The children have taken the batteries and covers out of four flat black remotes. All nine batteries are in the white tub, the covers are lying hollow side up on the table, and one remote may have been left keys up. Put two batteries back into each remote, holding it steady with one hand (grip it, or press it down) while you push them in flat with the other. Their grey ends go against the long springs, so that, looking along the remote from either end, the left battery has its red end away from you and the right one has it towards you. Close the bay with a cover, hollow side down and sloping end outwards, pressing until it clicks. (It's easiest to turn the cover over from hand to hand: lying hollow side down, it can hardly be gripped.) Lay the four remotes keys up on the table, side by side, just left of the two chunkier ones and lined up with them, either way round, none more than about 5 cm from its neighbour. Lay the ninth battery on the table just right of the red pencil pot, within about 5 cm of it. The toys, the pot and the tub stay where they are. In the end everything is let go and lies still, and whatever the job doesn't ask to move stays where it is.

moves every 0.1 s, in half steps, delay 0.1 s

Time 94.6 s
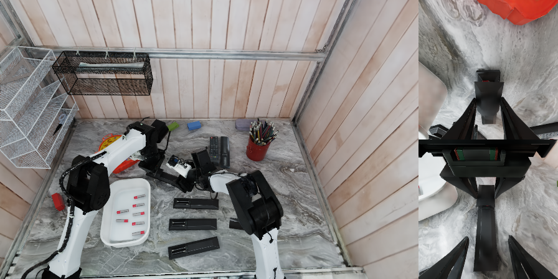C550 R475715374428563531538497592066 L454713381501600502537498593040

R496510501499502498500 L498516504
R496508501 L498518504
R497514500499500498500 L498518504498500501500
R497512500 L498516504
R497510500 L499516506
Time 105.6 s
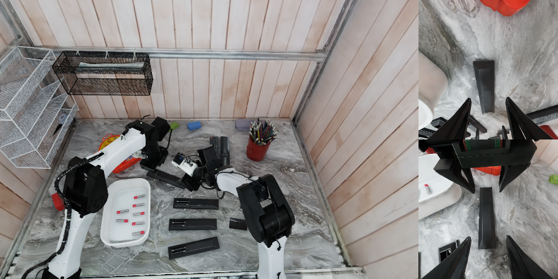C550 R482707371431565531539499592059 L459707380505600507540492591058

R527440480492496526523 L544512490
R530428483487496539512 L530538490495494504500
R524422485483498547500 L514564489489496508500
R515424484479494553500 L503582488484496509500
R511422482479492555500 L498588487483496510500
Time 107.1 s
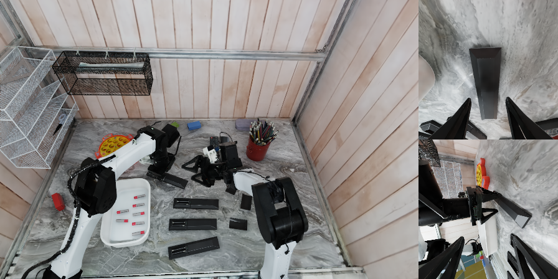C550 R489693369410538519538592493081 L464715378502600501538498592058

R510446490484494532500 L502522496
R509446488488492534500 L503506498
R509460488493492525500
R510464490495492521500
R508466491495492521500
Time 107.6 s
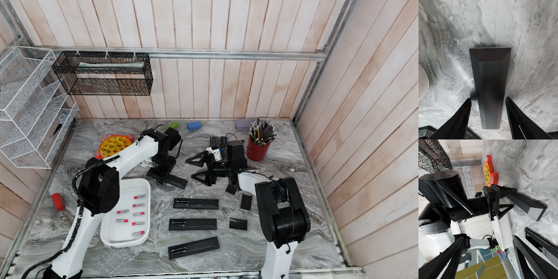C550 R490686368404525515521596480081 L464719377501600499538501593058

R511468492494492522500
R513470491494492522500
R514474492493490520500
R510484493496492515500
R507492492499494508500
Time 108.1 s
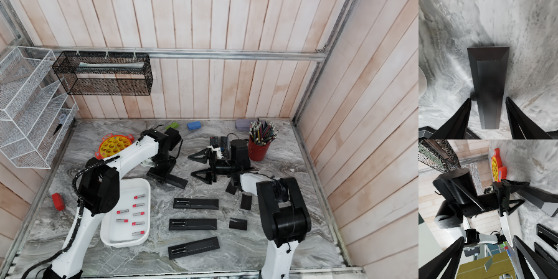C550 R491682368402515513512596476081 L464719377501600499538500593058

R506496491502496506500
R507500492
R507500492
R506500495
R505502496
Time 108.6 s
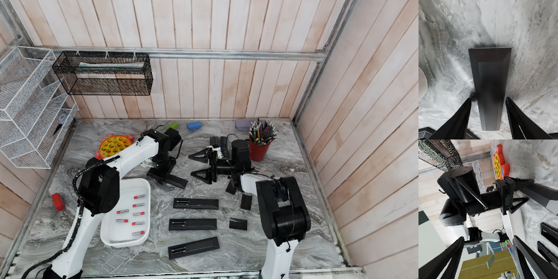C550 R491681368401512511509597475081 L464719377500600499538501593058

R504502499
R502502499
hold
hold
hold
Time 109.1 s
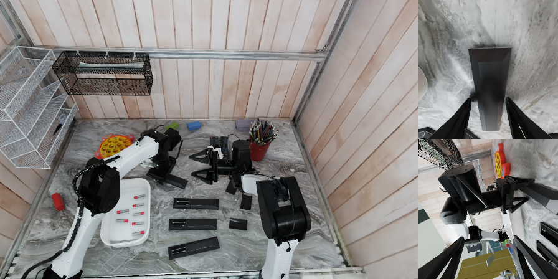C550 R492681367401511510508597476081 L464719377500600499538501593058

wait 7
L500498500500500500469
L500498500500500500469
L500498500500500500483
L500498500500500500488
L500498500500500500488
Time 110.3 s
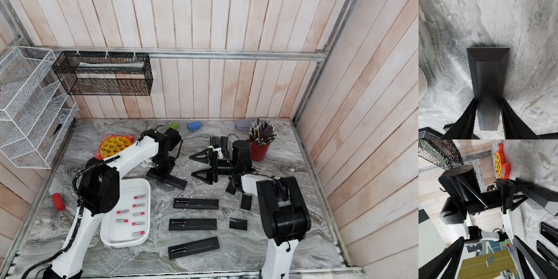C550 R492681367401511510508597476081 L464719377500600499538501593040

L500498500500500500488
L500476500
L500454500
L500440500
L501436502
L499442498504506489490
L498444494506510478490
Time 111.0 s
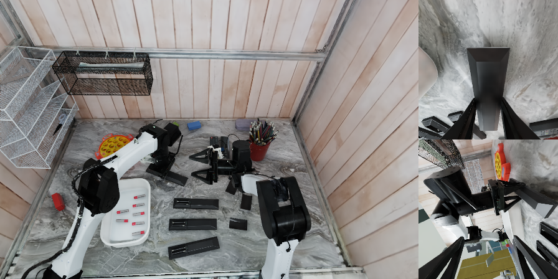C550 R492681367401511510509597477081 L464712378501600500538499593040

L504444495511516464490
L512436509522518452490
L518434524530520443490
L525438531533522441490
L537440533535524440490
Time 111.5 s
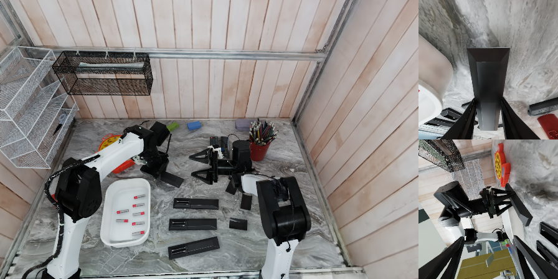C550 R492681367401511510509597477081 L461706373520598503544488589040

L543440535537524438490
L545438534539524439490
L545432534541524438490
L546428536545522437490
L550424538548522437490
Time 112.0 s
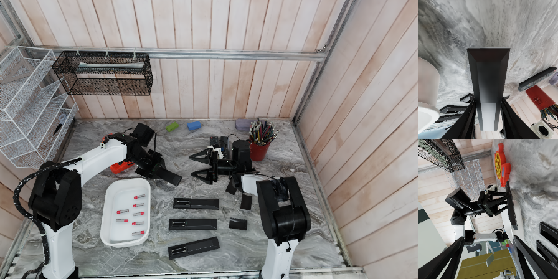C550 R492681367401511510509597477081 L463703373545589511545467583040

L550420538550522436490
L552416541553522436490
L551414539555522437490
L551410539555522437490
L552408536558520437490
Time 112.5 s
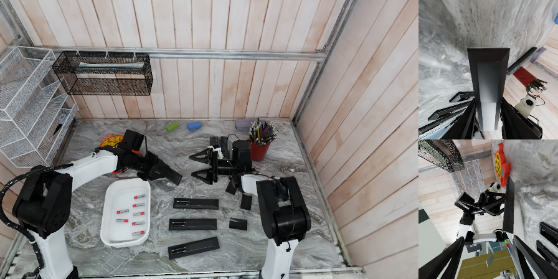C550 R492681367401511511509597477081 L467701374568570520538442572040

L552404536560518436490
L549400533561516435490
L548394534564516435490
L538400532555514450490
L533410528552512452490
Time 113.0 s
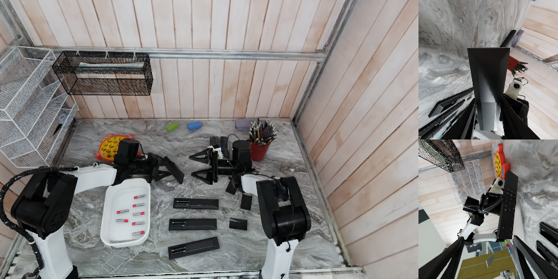C550 R492681367401511511509597476081 L473697376585543529521420557040

L530428520547512456490
L528442514544512458490
L527446510543512461490
L528436507548510460490
L528428504549510459490
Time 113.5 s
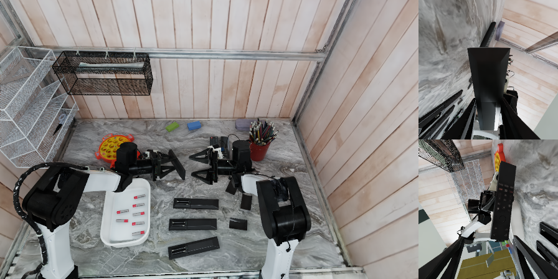C550 R492681367401511511509597476081 L477694380592522534505410544040

L520432500542510466490
L515438494537510476490
L513440491531510482490
L512448489529510486490
L511458487524510489490
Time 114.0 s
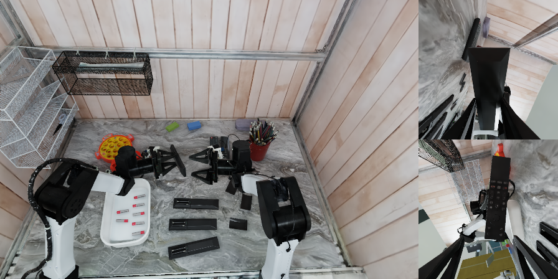C550 R492681367401511511509597476081 L478690382593508536494406535040

L511464487523510491490
L510470490521508492490
L508474494518506494490
L503476498514502495490
L501478502512500496490
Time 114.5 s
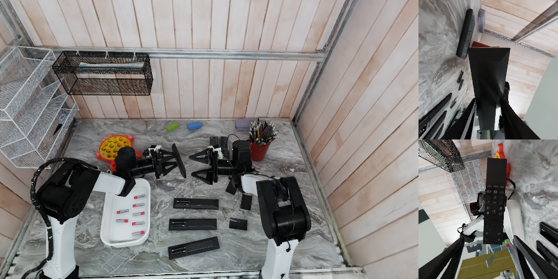C550 R492681367401511511509597476081 L479688380595503532493405530040

L498482504509498496490
L498488504
L500494503
L498500504
L500502503
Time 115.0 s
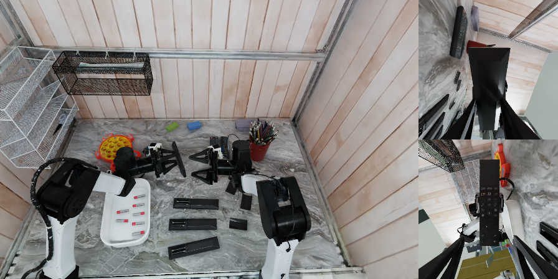C550 R492681367401511511509597476081 L480685380595499532491403524040

L500502503
L500502503
L500502503
L500502503
hold
R486504501
R474506502
R468506507
R469500505
R472492506
R477484509507500502500
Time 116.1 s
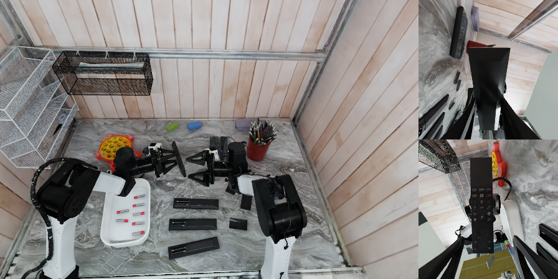C550 R489684367401513510510596474081 L479685380595499532491404525040

R477482512507500502500
R474482512507500502500
R477482512507500502500
R480482510507500502500
R481480511507500502500
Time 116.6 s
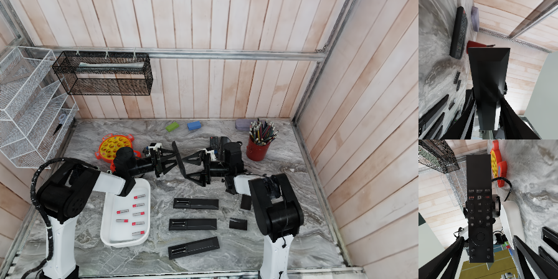C550 R485685367401514510510596474081 L479685380595499532491404525040

R486480511507500502500
R487478509505500504500
R490480507505500504460
R490482507505500504460
R490482507507500502464
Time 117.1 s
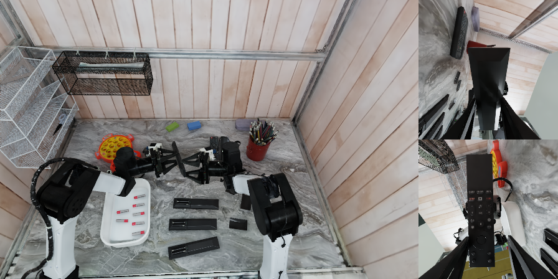C550 R484684368401513511510596475042 L480687380595500532492404526040

R492488503502500503485 L498490501
R492490503502500503488 L498490501
R492490503504500502488 L498490501
R494490502504500502488 L498490501
R494490502 L500490500
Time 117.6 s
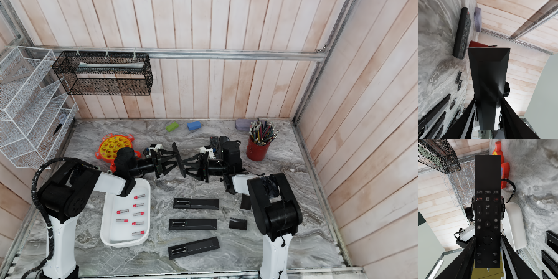C550 R484684369401513511509596475040 L479687380595501532492404527040

R496490501 L500490500
R496490501 L500490500
R497490500 L502490499
R497490500 L502492499
R497492500 L502492499
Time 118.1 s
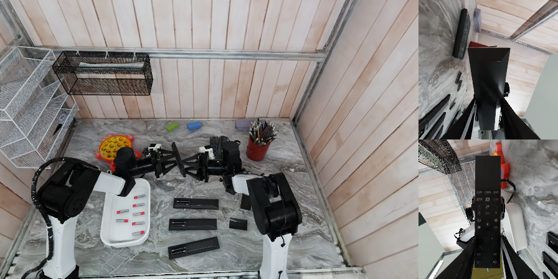C550 R484684369401512512509596475040 L479686381595500533491404526040

R499492498 L503492498
R499492498 L503494498
R499494498 L503494498
R499494498 L503494498
R499494498 L502494499
R499494498 L503496498
R499494498 L503496498
R499494498 L502496499
R499496498 L502496499
R499496498 L503496498
R499496498 L502496499501502502536
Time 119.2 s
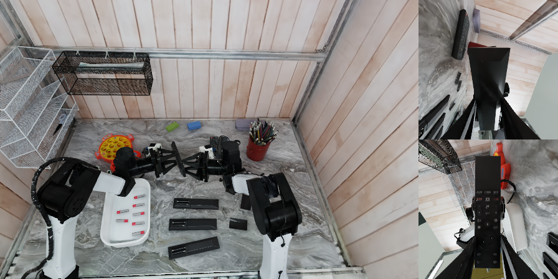C550 R483683369401512512509597476040 L479686381594500533491404526040

R499496498 L502496499501502502536
L502500499498502501524
R511508502 L493508500
R515512504495502496490 L490512503495498504500
R512512503495502496490 L491514502495498504500
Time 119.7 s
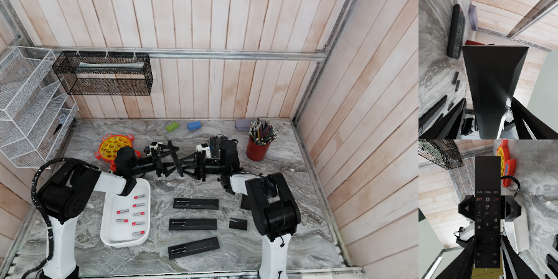C550 R481681368401511510508597478040 L481684380595498532490403523074

R520510500495502496490 L488514497495500504500
R526508498 L480516493495500504500
R536502496 L464516489494500502500
R542498489 L452518486494498502500
R543496484 L451516487
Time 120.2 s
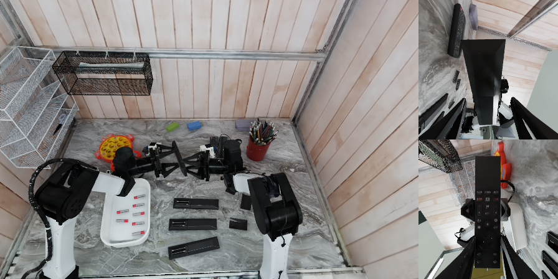C550 R485683370401512511509597476041 L478684379595499531491403524075

R540492480 L455510486
R535496494507500490490 L456500478490500510500
R532506506512504479490 L452494468481500519500
R523512518516510468490 L453498460470498530500
R514514529520514460490 L458516456462498536500
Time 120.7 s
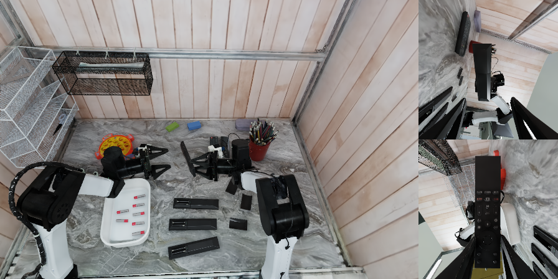C550 R493684371403518514515597479041 L469678376594505533496404526075

R508518531523516453490 L464550452449496542500
R509524533522516449490 L464576447440492547500
R507528532522516446490 L460578450438488548500
R504528529521514445490 L459566451441486548500
R504528529521512445490 L459556451446484548500
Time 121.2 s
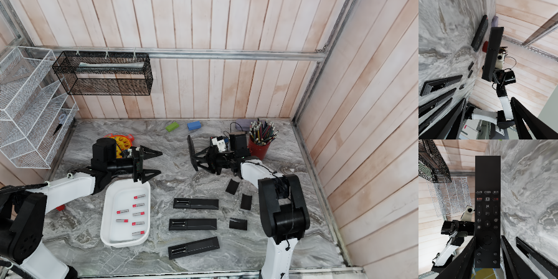C550 R495687379411538525536592488041 L464678368590530532514411544075

R507528532518512444490 L458556446447482549500
R509530536518512444490 L456556440447482549500
R512538536515512442490 L457554438447480549500
R512548536513512441490 L457550435447480549460
R513558535509510438490 L456546433450478550460
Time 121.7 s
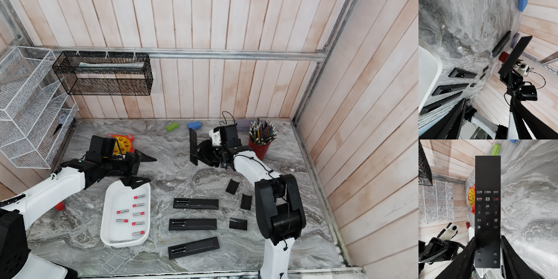C550 R494689387430560539564576499041 L458680360574560530529431567057

R517558533507510438490 L453544433451476551470
R517552533507510438490 L450542432451474551490
R519548533507508438490 L449540434451472551495
R519546533507508438490 L446540430452470553500
R521546532505508436490 L445538429455468553500
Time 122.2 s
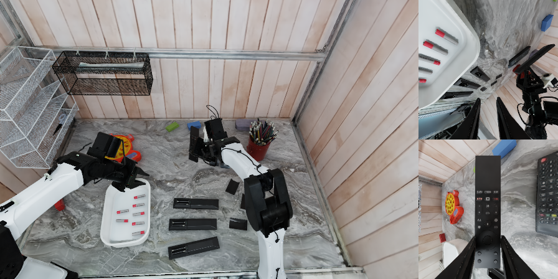C550 R494695394451575545584554501041 L453681352555580525535451580027

R524546529503508436490 L443538425455466553500
R525546527501506434490 L439540428458464554500
R528546524499506434490 L438540429460464557500
R530550517497506438490 L441546437463466554500
R531554512495508446490 L447550445465468550500
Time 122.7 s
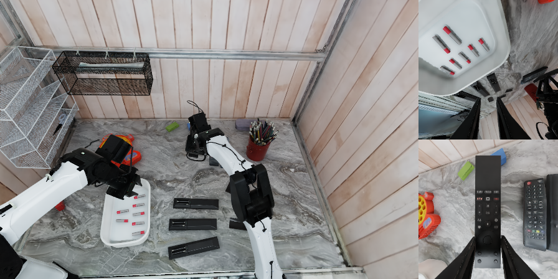C550 R494700402477584549597525502041 L448683343530594517532474591027

R532552503494506452490 L451554454467472547500
R530542497494506462490 L457550462471476539500
R526532495497506472490 L463544470474480536500
R521524492499506481490 L468540474478482534500
R517524493499504486490 L471544474478484534500
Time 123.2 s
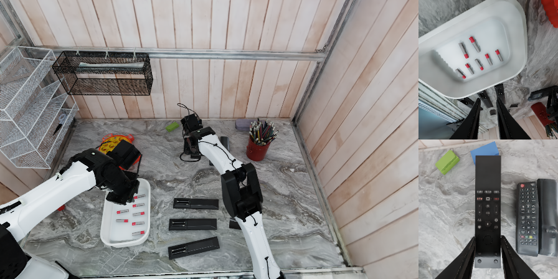C550 R496706405493587548600507501041 L445687339513599511524486596027

R514530492498504487490 L471546474478484534500
R512534493498504487490 L468544474478484534500
R511532494499504488490 L469538475478484531500
R511532494499504488490 L471532474480488527500
R511532494497504490490 L470526473481490524500
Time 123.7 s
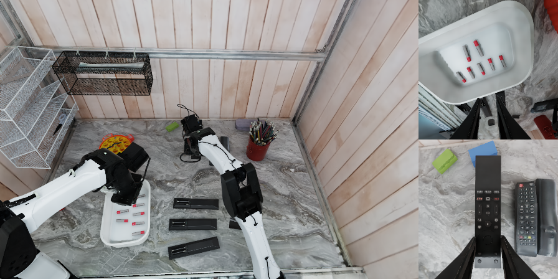C550 R497707404494587548600506501041 L445691340503600509518491598027

R511528494497504490490 L471524471481494521500
R511526494499504488490 L473524473483494520500
R511524494499504488490 L473524473483496520500
R511524494499504488490 L477520475483496517500
R510524493498504491490 L479512478487498512500
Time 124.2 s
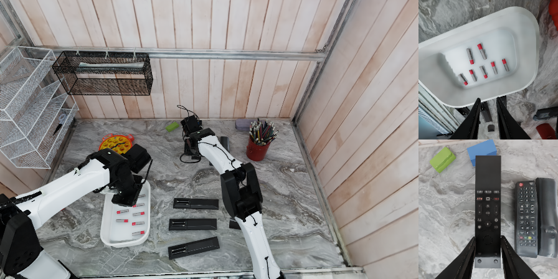C550 R497708404496587548600504501041 L444693338498600505516495599027

R506518495498502494490 L487504485492498509500
R505510496 L493500490
L496500495
R501496502
R498494501
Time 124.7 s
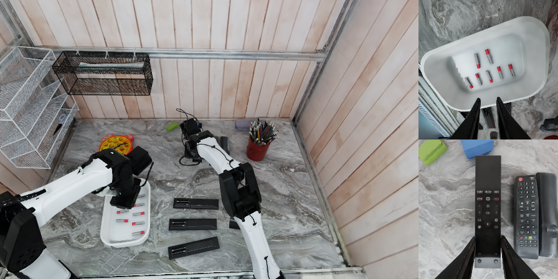C550 R498711404500588547600501500041 L441694336493600501515501599027

R498494501
R500494500
R498494501
R498494501
R498494501
R498496501
R500496500
R498496501
R500496500
R500496500
R500496500
R498496501
R500496500
R504506502500502500490
R508514501499504498490
R511520502
R512522503496506498490
R513528501496506498490
R510534497495506496490
R509536498495504496490
R510540497494504495490
R510540497494504495490
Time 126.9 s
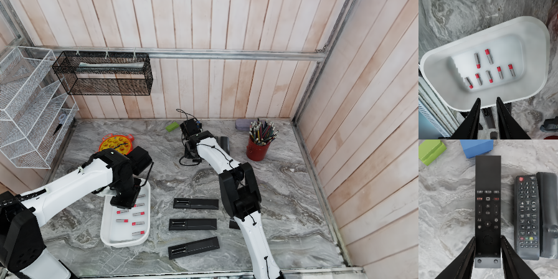C550 R498712404500588547600501500041 L441694336493600501515500599027

R510534497495504496490
R512528499495504496490
R510524500496504498490
R509524498496504498490
R509524498496504498490
R509524498496504498490
R506522498
